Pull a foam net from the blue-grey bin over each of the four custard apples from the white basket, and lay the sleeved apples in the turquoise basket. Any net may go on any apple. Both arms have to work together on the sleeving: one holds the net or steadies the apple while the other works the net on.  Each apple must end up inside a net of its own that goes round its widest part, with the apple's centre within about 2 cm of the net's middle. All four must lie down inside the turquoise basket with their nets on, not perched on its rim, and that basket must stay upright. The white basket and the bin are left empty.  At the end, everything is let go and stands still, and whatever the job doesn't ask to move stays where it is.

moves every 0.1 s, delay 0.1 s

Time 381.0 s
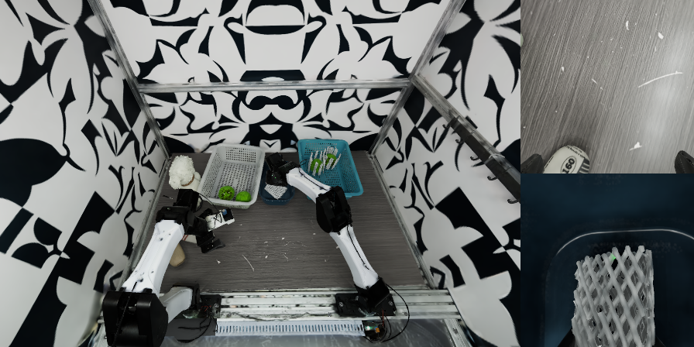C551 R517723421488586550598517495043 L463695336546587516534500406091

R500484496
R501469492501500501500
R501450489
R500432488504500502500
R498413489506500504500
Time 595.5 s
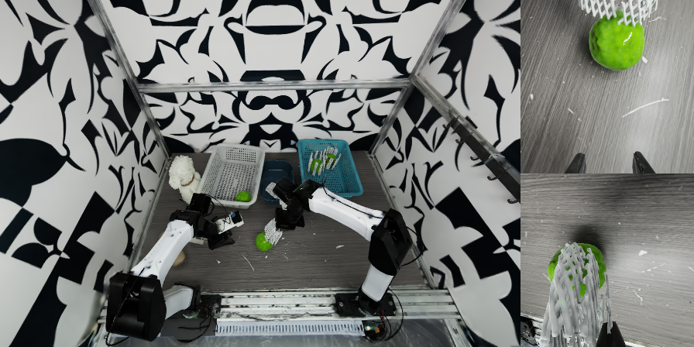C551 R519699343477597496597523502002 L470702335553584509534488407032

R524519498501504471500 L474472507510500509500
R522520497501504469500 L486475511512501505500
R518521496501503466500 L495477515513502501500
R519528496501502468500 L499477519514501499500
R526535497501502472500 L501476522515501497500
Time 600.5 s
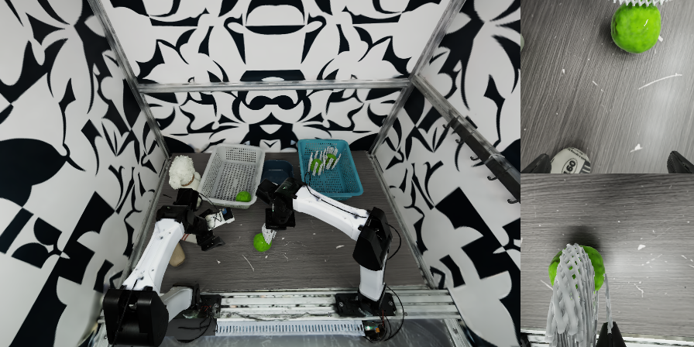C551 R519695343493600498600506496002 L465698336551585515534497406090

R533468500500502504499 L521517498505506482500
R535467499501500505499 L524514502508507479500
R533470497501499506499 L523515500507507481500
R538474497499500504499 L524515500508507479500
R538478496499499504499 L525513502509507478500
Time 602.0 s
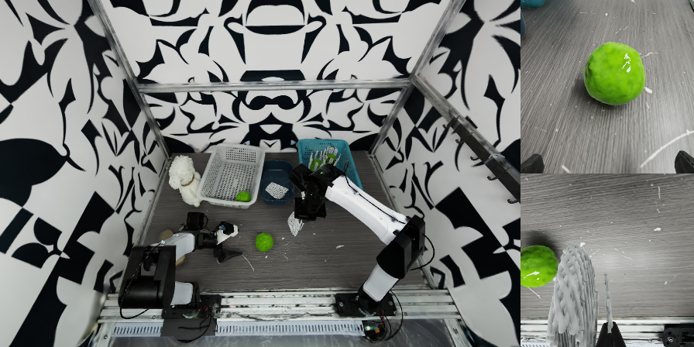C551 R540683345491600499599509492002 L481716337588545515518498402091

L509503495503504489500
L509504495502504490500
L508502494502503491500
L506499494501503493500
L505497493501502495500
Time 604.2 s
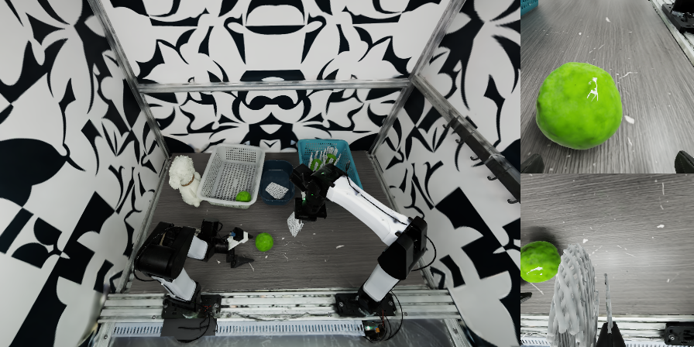C551 R539683344490600498599510493002 L496721333594534505508495400091

L514502522505492501500
L514504518504493501500
L508502517504493501500
L507501517505493501500
L506501516504494501500
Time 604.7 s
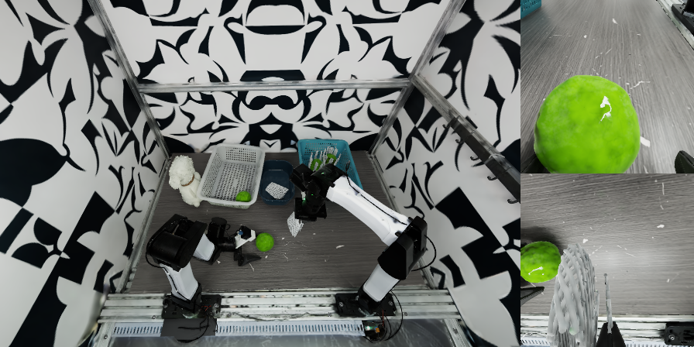C551 R539683344490600498599510493002 L500722336594534508510496401091

L508503514504495502500
L508503515504495502500
L508502516504495501500
L508501518504494501500
L505499517505494501500
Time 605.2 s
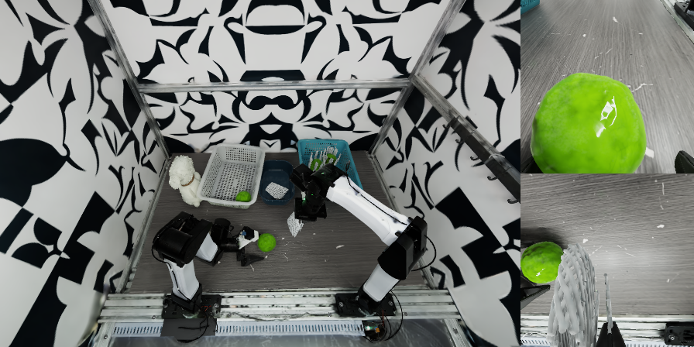C551 R539683344490600498599510493002 L503724335593535508510495401091

L503497517505494501500
L501497517505495501500
L501498516505495501500
L501498515505495501500
L501498514505495501500
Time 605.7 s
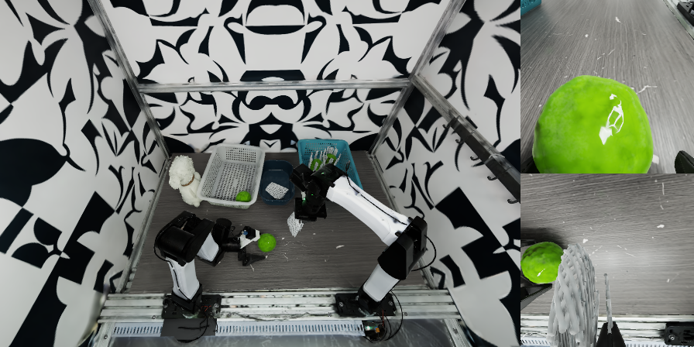C551 R539683344490600498599510493002 L504723336593535509511496401091

L501498512504496500500
L501499509503498500500
L500500505
hold
hold
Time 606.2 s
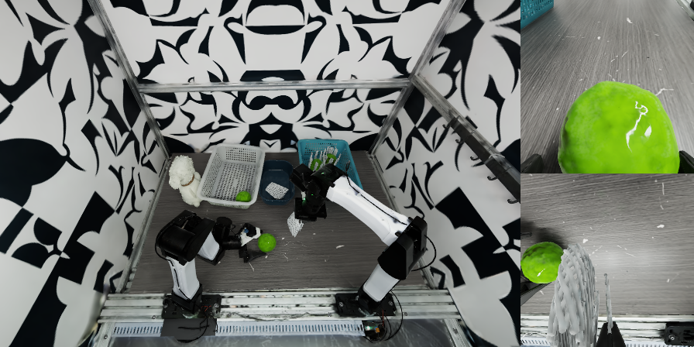C551 R539683344490600498599510493002 L504723340593535514515500401091

L499501499500500500468
L499500499500500500468
L500501499499500500482
L500501499499500500493
L500500499499500500493
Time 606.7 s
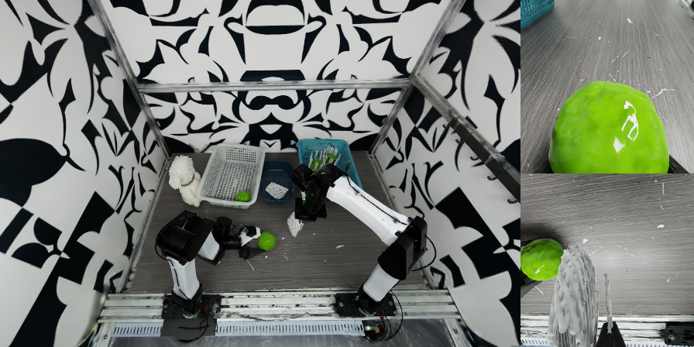C551 R539683344490600498599510493002 L504723340593535514515500401066

L499500499499500500493
L499501499
L500501498
L509493499
L518486501500500499490
L527484505
L530484509501499498490
L527486512501498498504
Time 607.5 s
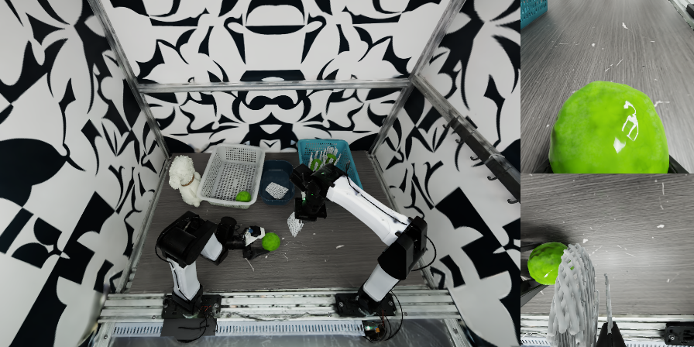C551 R539683344490600498599510493002 L511720339593535511512499401066

L516491510500497498500
L513494509500497499490
L512496508
L515494508
L514494508501499498504
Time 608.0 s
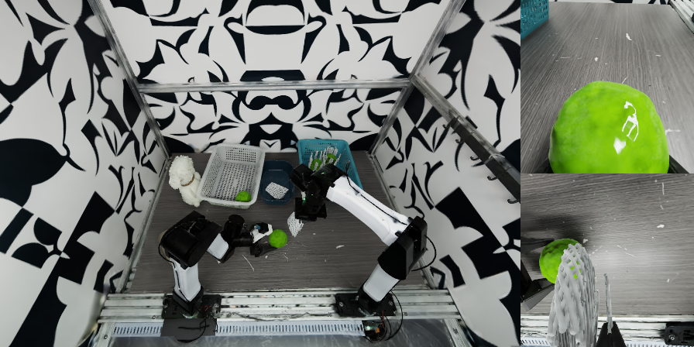C551 R539683344490600498599510493002 L517718341593534512513499401066

L512495507
L511496507501499499490
L512494506
L512493507502499498504
L508495505
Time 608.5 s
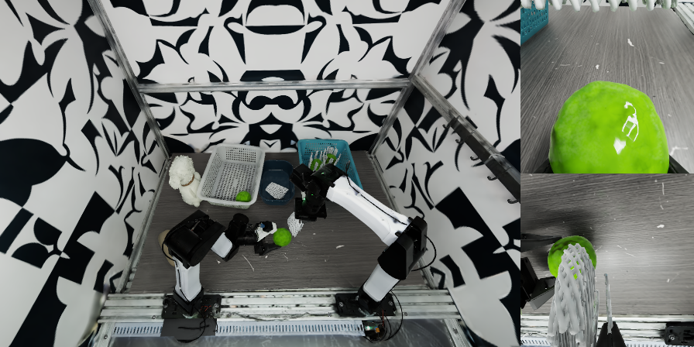C551 R539683344490600498599510493002 L521718342593533512513498401066

L505497505501499499490
L504495505
L504495504503499499504
L504495504
L503495504502499499490
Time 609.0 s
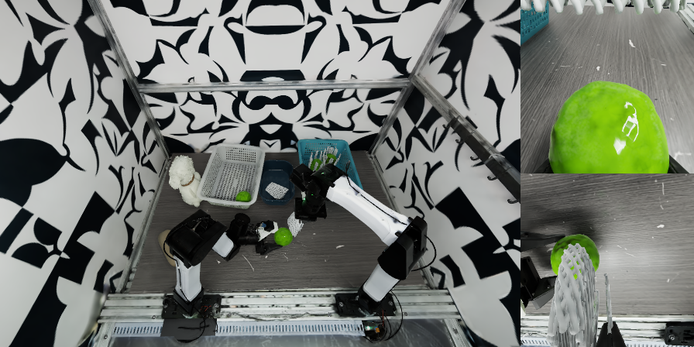C551 R539683344490600498599510493002 L521718342593534513514498401066

L503495504
L502496503502500499504
L501497502
L501498500501500499490
hold
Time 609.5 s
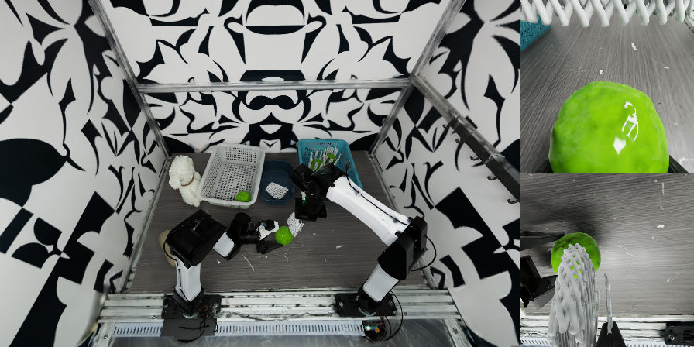C551 R539683344490600498599510493002 L522717344594532514515499401066

L500500500500500500504
hold
L499502499499500500490
hold
L499506499499500500504
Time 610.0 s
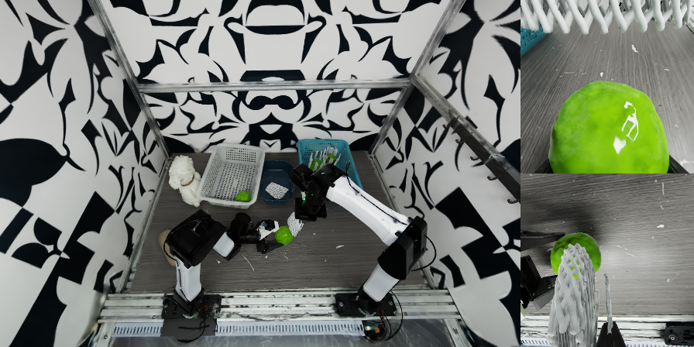C551 R539683344490600498599510493002 L522717344594532514515500401066

L499509499
L499511499500500500490
L500507499
L500505500501500500504
L500505500
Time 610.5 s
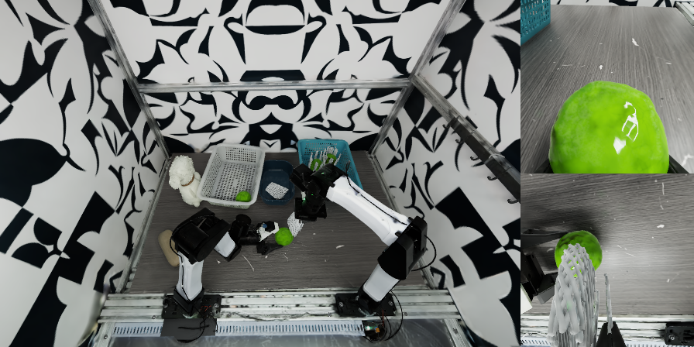C551 R539683344490600498599510493002 L522720344594533514515499401066

L499508500500500500490
L499509499
L500505500501500499504
hold
L500499500501500499490
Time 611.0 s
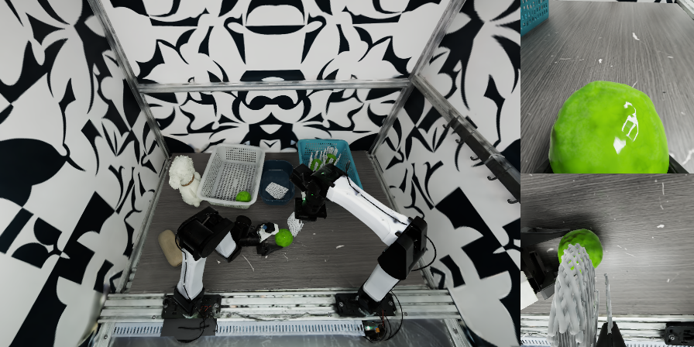C551 R539683344490600498599510493002 L522723344594533514515499401066

hold
L499500500500500500504
L499500499500500500521
L499501499500500500520
L499501499500500500513
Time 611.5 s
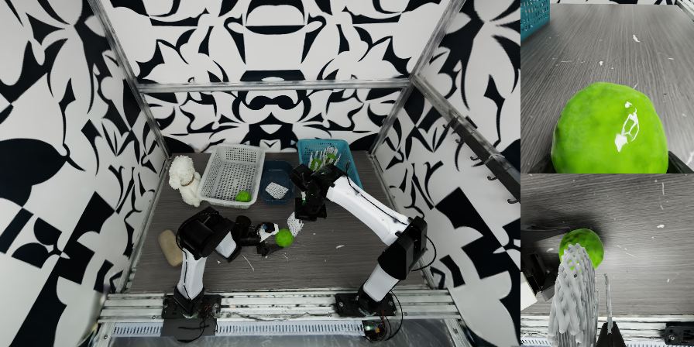C551 R539683344490600498599510493002 L522722344594532514515500401084

L499502499
L499502499
L499503498
L502503499
L504502501
L505502501
L507500502
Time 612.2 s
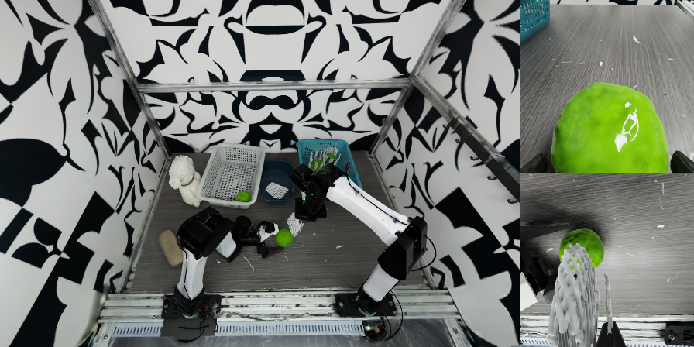C551 R539683344490600498599510493002 L523723343594532514515500401085

L509500504
L509499505
L506500504
L504500503
L503501502
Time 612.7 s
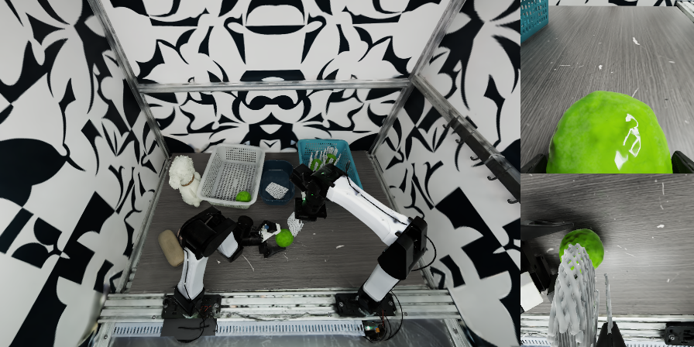C551 R539683344490600498599510493002 L524722344594531514514500401085

L503501502
L503501502
L502501502
hold
hold
hold
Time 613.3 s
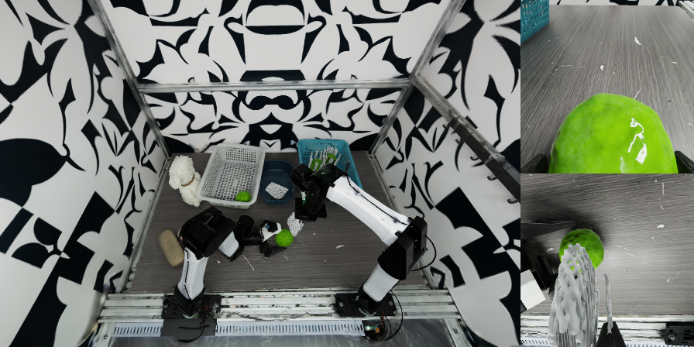C551 R539683344490600498599510493002 L525723344594532514515500401085

L500500500500500500474
L500499500500500500474
L500499500500500500486
L500499500500500500492
L500499500500500500492
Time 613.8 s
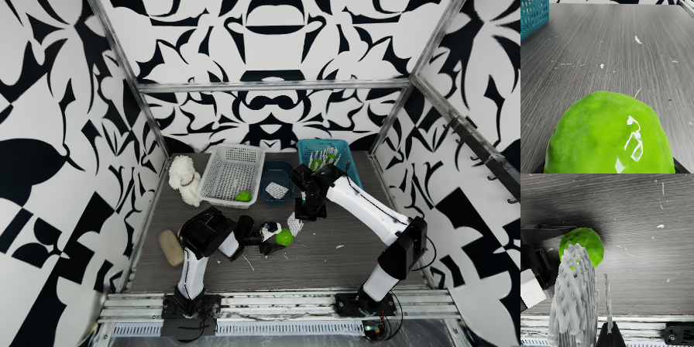C551 R539683344490600498599510493002 L525723344594532514515499401067

L500499500500500500492
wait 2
L499492500
L498484500
L497477499
L496472500
L497480499
L497490499
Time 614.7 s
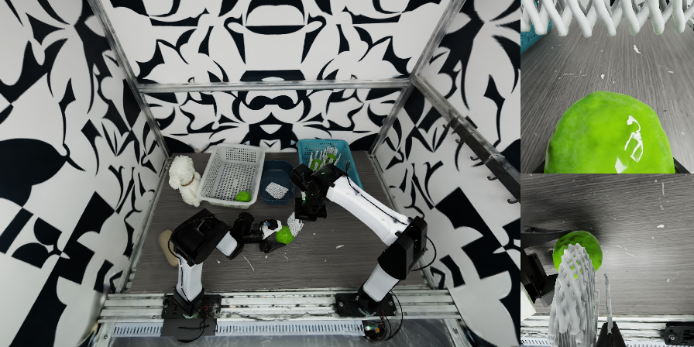C551 R539683344490600498599510493002 L525716345594532514515500401067

L497498498
L497497499
L498495500
L498494500
L499494500
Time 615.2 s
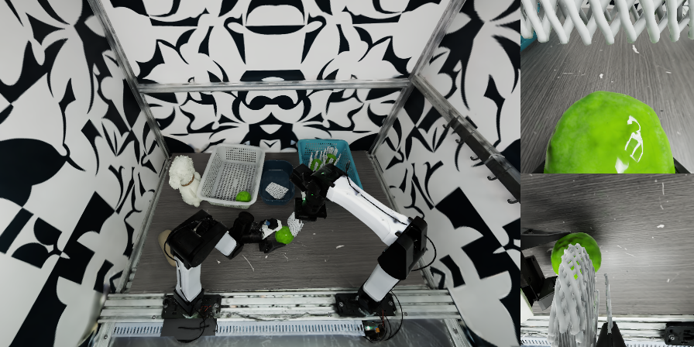C551 R539683344490600498599510493002 L525717344593534513515498401067

L499495499
L499497498
L499499498
hold
hold
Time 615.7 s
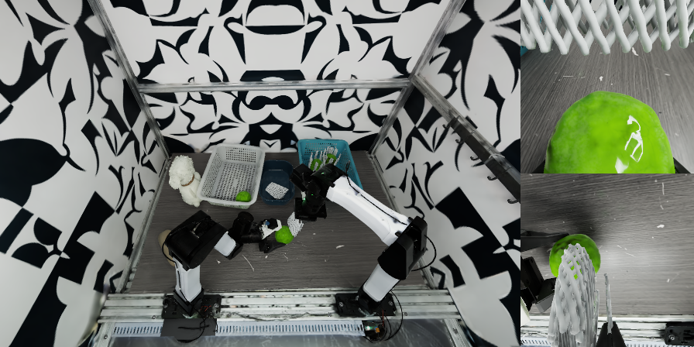C551 R539683344490600498599510493002 L524716344593533514515498401067

hold
R504509502501493499499
R508518504502487498499
R511525505503482498499
R511523509505481498499
R507513510506485500499
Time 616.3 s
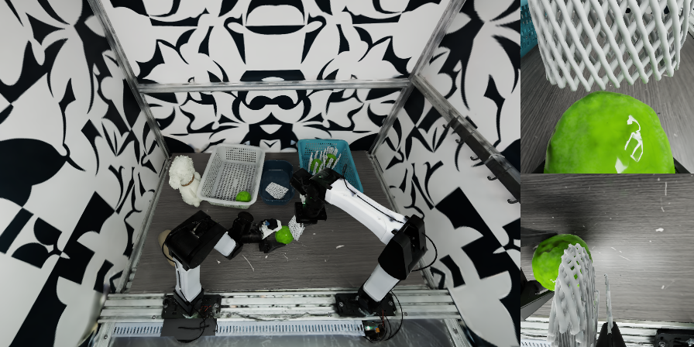C551 R542691344493600496600507504002 L524715343594533513514499401067

R503508509506489500499
R501509507504494500499 L501499502
R501507504503496500499 L501499502
R501505503502497499499 L501498502
R504504502 L501497502
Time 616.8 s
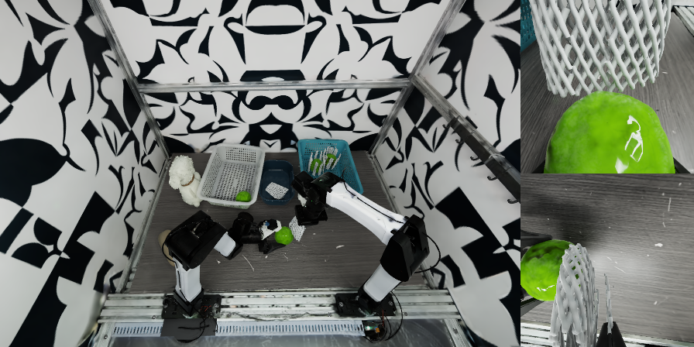C551 R543693345492600498599508512002 L524716343593534513514498401067

R507503503 L501497502
R510504502 L501498502
R512502503
R509500503
R508499503
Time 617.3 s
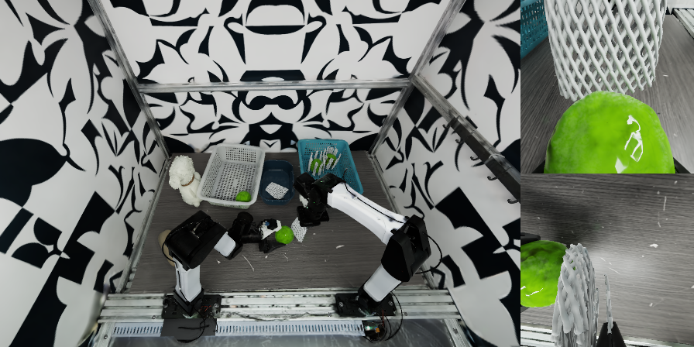C551 R545695345493600498599507512002 L524715344594532513514500401067

R509500502
R509500502
R509500502 L500503500
R508499502 L499503499
R507499501 L499503499
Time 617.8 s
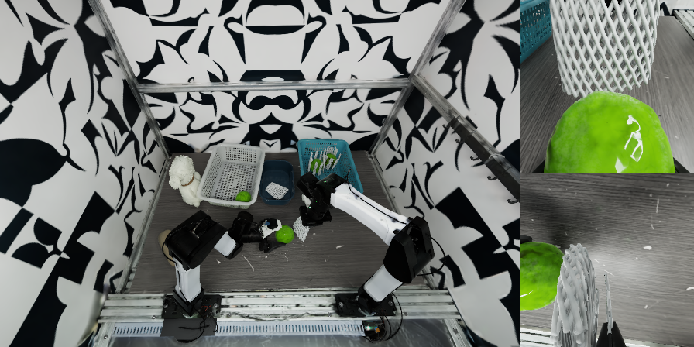C551 R548696346493600499599507512002 L525715344594532514514500401067

R505499501 L499503499
R503499501 L499503499
R503499501 L499503499
R503498501 L499502499
R503498500
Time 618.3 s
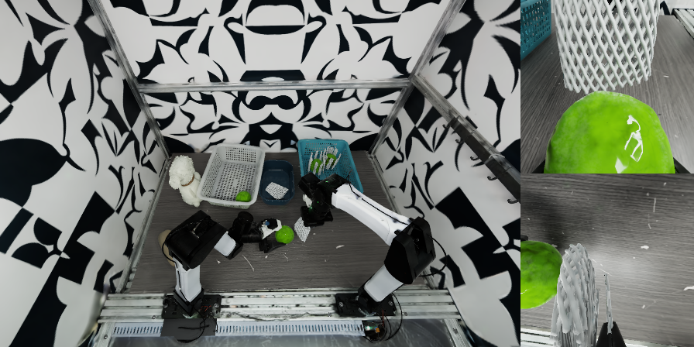C551 R548696346493600499599507513002 L525715344594532513514499401067

R503498501
R502499501
hold
hold
hold
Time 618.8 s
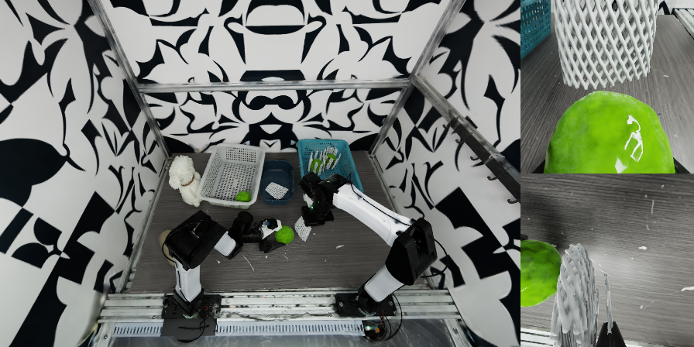C551 R549695346493600500599507514002 L525715344594532513514499401067

hold
R500490500498500508499
R500479499497500516499
R493479500496500521499
R484484498496498521499
R477491497496496519499
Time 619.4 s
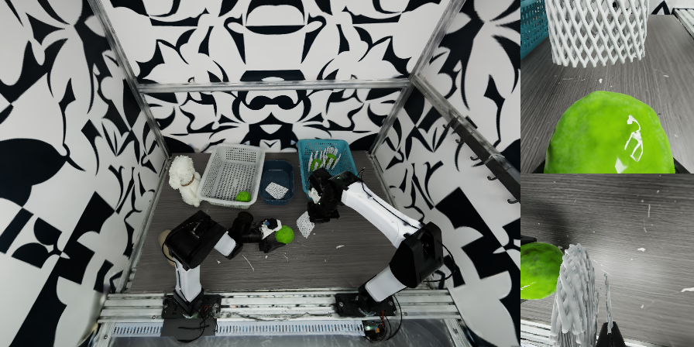C551 R550691347478598498597522511002 L525715344594532513514499401067

R477496497496496514499
R479498497497497510499
R481501497498498507499
R482502498498499505499
R483504498498499504499
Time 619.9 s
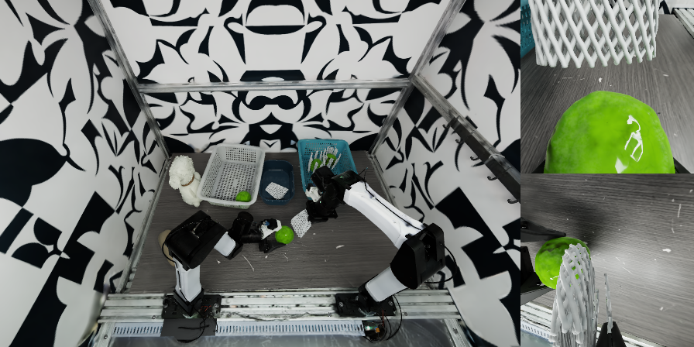C551 R546690347471596497595529513002 L524715344594532513514499401067

R485504497497500504499
R488504497497500503499
R490504497496500503499
R490504497496500503499
R490503497497500503499
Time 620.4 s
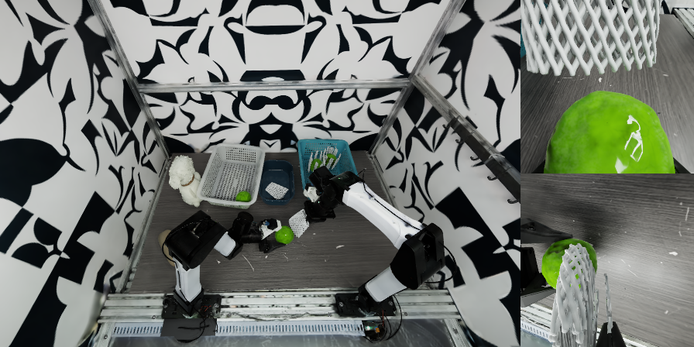C551 R545690347469595497594531514002 L524715344594532513514499401067

R491504497497500502499
R492504498497500502499
R495504498
R498502499
hold
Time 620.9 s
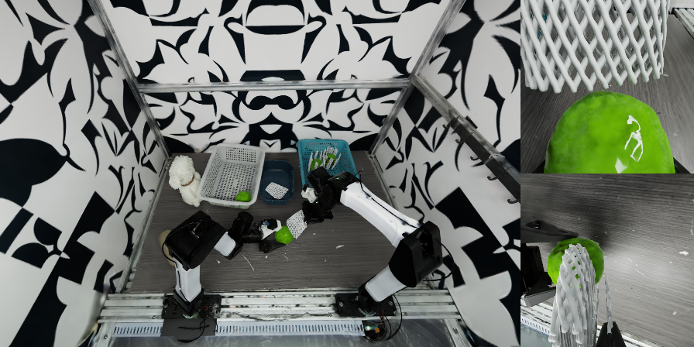C551 R542691346467594495594533513002 L524715344594532513514499401067

hold
hold
hold
R501500499504493500499
R501501497508487500499
R500502499511481501499
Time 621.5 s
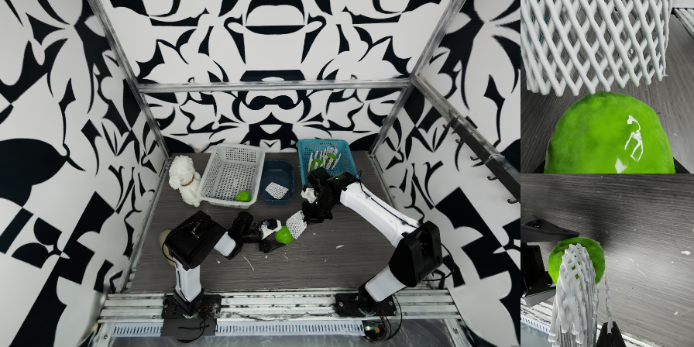C551 R542692346467594494593533516002 L524715344594532513514499401067

R500499502514478502499
R499496506517476502499 L501498502
R499497506517475502499 L501498502
R499498507517475501499 L501498502
R499498507517475501499 L502498502
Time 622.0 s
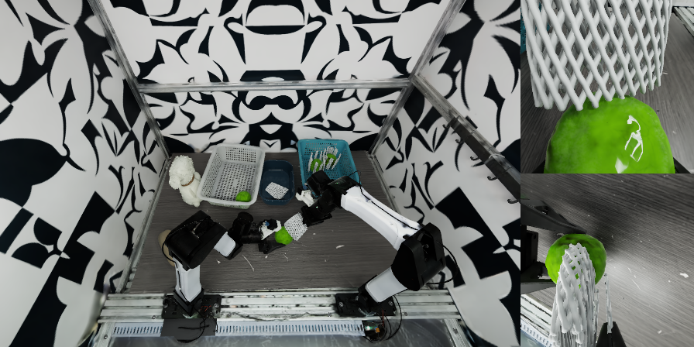C551 R541694347465594499583532546002 L524716343593533513514498401067

R500498504510488500499 L502497502
R501498500502501499499 L502497502
R502499498496511498499 L502496502
R502499496492517497499 L502496502
R502499495490521497499 L502496501
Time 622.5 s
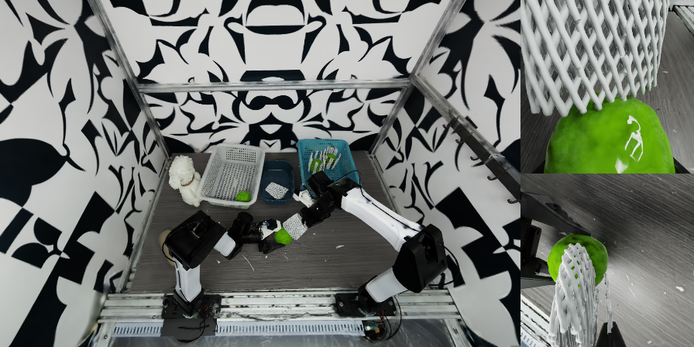C551 R541694346465593499585532542002 L524716343593534513515498401067

R502499495488523497499 L502496501
R501499495487524496499 L502496501
R500499496486524496499 L502496501
R499499496486524497499 L502496501
R499500495486525497499 L502496501
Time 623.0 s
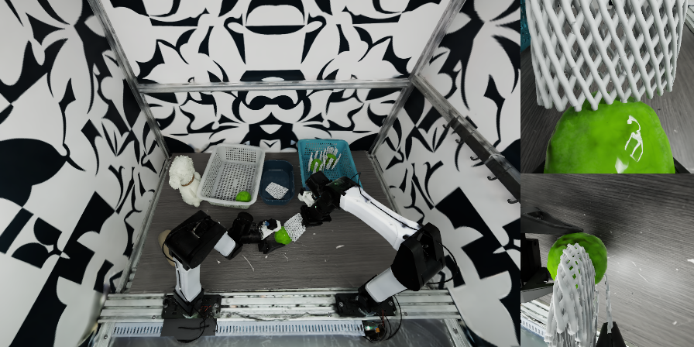C551 R541694344466594494593534512002 L524716344593534514515498401067

R498500495486525497499 L502496500
R498500496486525497499 L502496500
R497500496486524497499 L502496500
R497501496485524496499 L502496501
R497501496485525496499 L502496501
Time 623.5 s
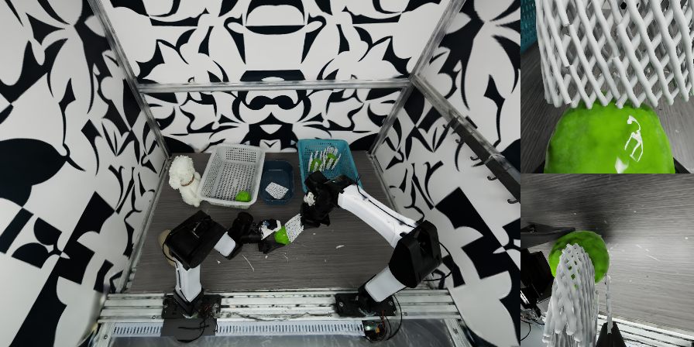C551 R540693342465593488592532479002 L524716344593534514515498401067

R497501496485525495499 L501497501
R500503498493511496499 L501496501
R501504501502497497499 L501497500
R503506503508486498499 L501497499
R504507504512480499499 L501497499
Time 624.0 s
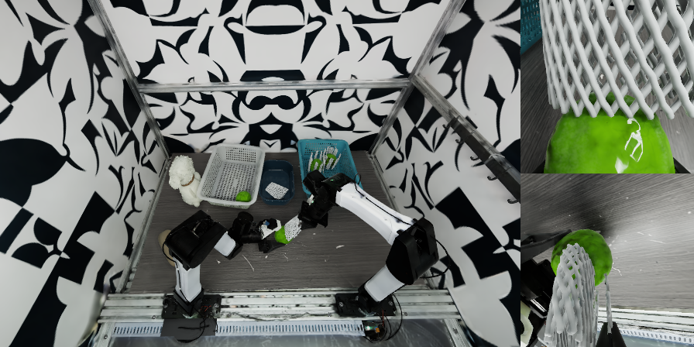C551 R539693342465593487591530471002 L524716344593534514515498401067

R504507504514476499499 L501498499
R504507505515474499499 L501497500
R503506505516473499499 L501497500
R502506506516473500499 L501497500
R501506504513479500499 L501497500
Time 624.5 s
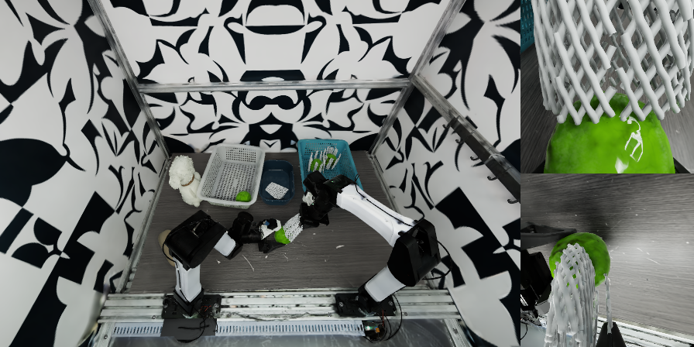C551 R540694344466594493594534501002 L524716344593534514515498401067

R501505503509486499499 L501497501
R500505501505491499499 L501497500
R501504500503494498499 L501497500
R501504500503495498499 L501497500
R500504500502496498499 L500497501
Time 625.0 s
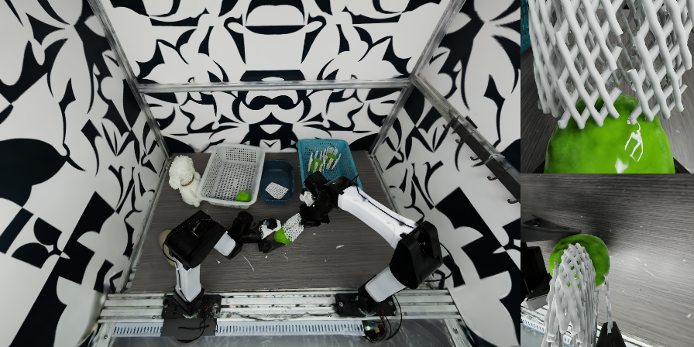C551 R540694345466594495593534510002 L524716344593534514515498401067

R501504499502497498499 L500497501
R501504499 L501497500
R501504498 L501497500
R502504498 L501498500
R502504498 L501498500
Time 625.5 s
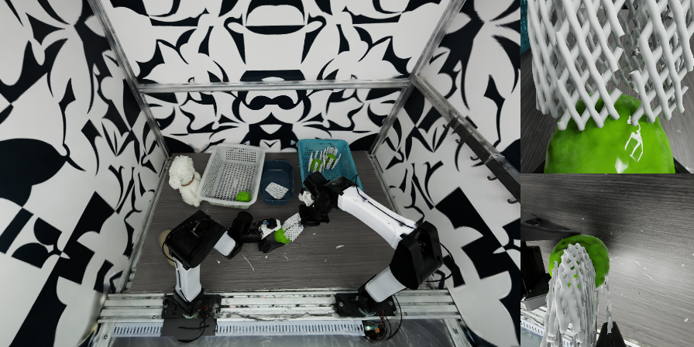C551 R540694345466594496593534512002 L524716344593534514516498401067

R502504498 L501498500
R502504498 L501498500
R503505499502494499499 L501498500
R504505501506488500499 L501498500
R503505502508483500499 L501498500
R503505503509481500499 L501498500
R503505504510480500499 L501498500
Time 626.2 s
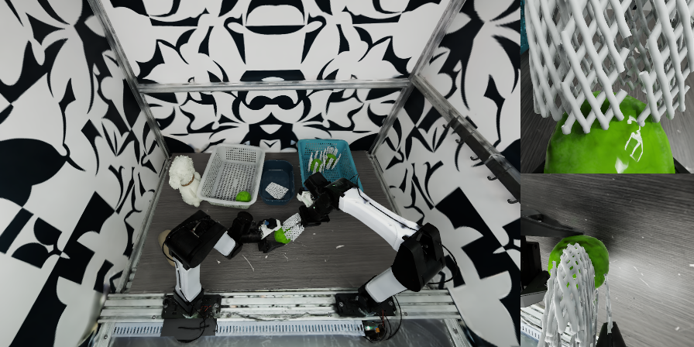C551 R540695346466594499590533527002 L524716344593534514516498401067

R502505504510479500499 L501498500
R502504505511479500499 L501498500
R501502506511480501499
R501500506512480501499 L497508499497499503490
R500497506512480503499 L496512499495498504490
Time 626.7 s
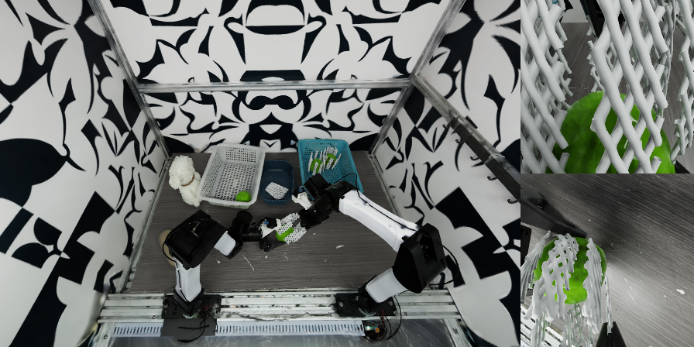C551 R540697347466594502580527553002 L525712345595528513513503401067

R501495503505492503499 L496513499495498505490
R502493501498504502499 L495513499495498505490
R502492499492514502499 L495513499495498505490
R502493497489521501499 L495513498495498505490
R502492496487524501499 L495513498495498505490
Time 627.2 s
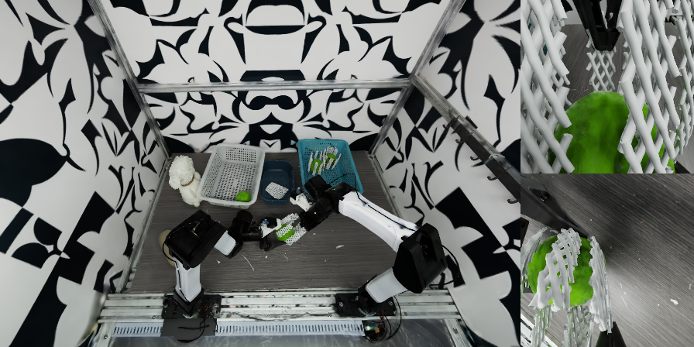C551 R541699346467594502581527552002 L525712345595529513513502401067

R501492496486526500499 L496512498495498504490
R500491497486527500499 L496511499496498504490
R499489497486528501499 L497509499497498503490
R499489497486528501499 L497507499498499502490
R499489497486528500499 L498504499
